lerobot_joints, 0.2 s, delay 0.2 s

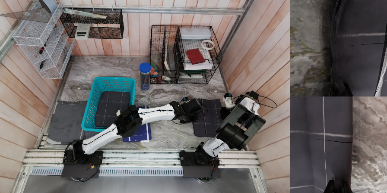R joints -44 86 52 -47 -12 -42, 223 -468 58, 24 5 -97, -2 -100 -6, 9. L joints -69 154 134 -34 1 -71, 228 -305 16, 19 -56 -81, -3 -82 56, 10. Camera -182 -14 909, 53 0 -85, 1 -100 1
{"right_j1.pos": -43.7, "right_j2.pos": 86.5, "right_j3.pos": 52.0, "right_j4.pos": -46.7, "right_j5.pos": -11.6, "right_j6.pos": -41.5, "right_grip.pos": 10, "left_j1.pos": -69.2, "left_j2.pos": 153.8, "left_j3.pos": 134.3, "left_j4.pos": -34.0, "left_j5.pos": 1.1, "left_j6.pos": -71.5, "left_grip.pos": 12}

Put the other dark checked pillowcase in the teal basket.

{"right_j1.pos": -35.2, "right_j2.pos": 79.6, "right_j3.pos": 57.6, "right_j4.pos": -62.6, "right_j5.pos": -16.1, "right_j6.pos": -33.0, "right_grip.pos": 0, "left_j1.pos": -68.4, "left_j2.pos": 146.0, "left_j3.pos": 136.5, "left_j4.pos": -47.6, "left_j5.pos": 0.3, "left_j6.pos": -71.4, "left_grip.pos": 0}
